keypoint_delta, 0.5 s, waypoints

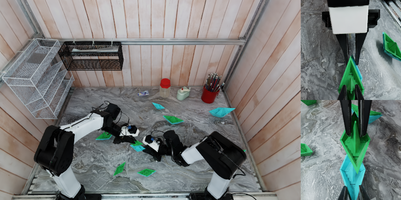R -32 852 380, -86 45 22, 26 2 96, 17. L -93 796 400, 73 65 -20, -26 1 -96, 7. Camera 901, 0 76 65, 100 1 0

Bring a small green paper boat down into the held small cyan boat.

R498497502501498506499497497 L500500499501498503499499494
